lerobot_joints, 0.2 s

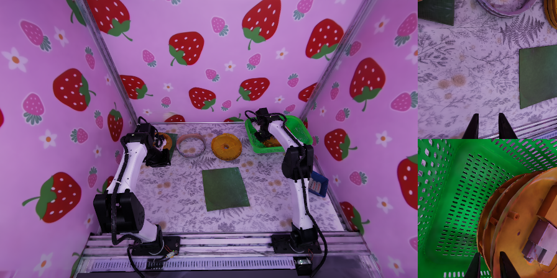R joints 11 138 127 -60 17 -23, 549 -264 88, 37 -24 -89, 42 -82 40, 20. L joints 3 88 83 -74 17 0, 306 272 186, 18 -28 -94, -1 -96 29, 21. Camera -118 77 874, 64 -1 -77, -1 -100 0
{"right_j1.pos": 10.8, "right_j2.pos": 137.7, "right_j3.pos": 127.2, "right_j4.pos": -60.0, "right_j5.pos": 16.9, "right_j6.pos": -23.1, "right_grip.pos": 22, "left_j1.pos": 3.0, "left_j2.pos": 88.1, "left_j3.pos": 83.2, "left_j4.pos": -74.5, "left_j5.pos": 16.7, "left_j6.pos": -0.2, "left_grip.pos": 22}

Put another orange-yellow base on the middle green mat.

{"right_j1.pos": 10.7, "right_j2.pos": 137.3, "right_j3.pos": 126.7, "right_j4.pos": -58.9, "right_j5.pos": 17.1, "right_j6.pos": -23.4, "right_grip.pos": 22, "left_j1.pos": 3.0, "left_j2.pos": 88.1, "left_j3.pos": 83.2, "left_j4.pos": -74.5, "left_j5.pos": 16.7, "left_j6.pos": -0.2, "left_grip.pos": 22}
